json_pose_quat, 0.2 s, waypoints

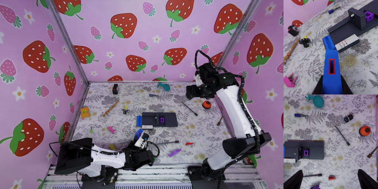R 349 -245 308, 45 1 -89, 0 -100 -1, 92. L 184 87 84, 89 -10 -44, -31 -85 -43, 24. Camera -123 66 883, 64 0 -77, -1 -100 0
{"right": {"position": [0.349, -0.245, 0.308], "rotation": [0.003, -0.973, 0.000, -0.229], "gripper": 0.092}, "left": {"position": [0.184, 0.087, 0.084], "rotation": [0.103, -0.809, 0.256, -0.520], "gripper": 0.024}}

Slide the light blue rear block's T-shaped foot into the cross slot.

{"right": {"rotation": [0.003, -0.974, 0.000, -0.228]}, "left": {"position": [0.196, 0.081, 0.090], "rotation": [0.040, -0.803, 0.117, -0.584], "gripper": 0.000}}
